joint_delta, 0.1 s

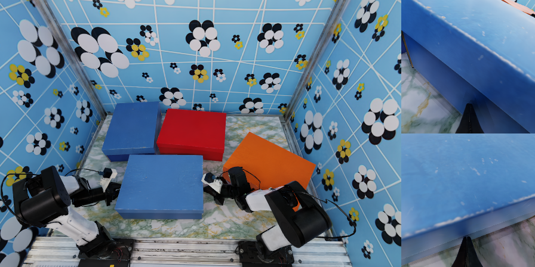R joints 26 86 18 29 -40 -27, 228 -74 57, 25 84 -49, 95 -30 -2, 0. L joints 36 95 32 -40 66 86, 230 282 61, 46 -80 -39, -75 -58 31, 0. Camera -120 -68 873, 64 2 -77, 2 -100 -1

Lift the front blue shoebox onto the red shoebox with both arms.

R513469518500446497500 L476482482420542496501
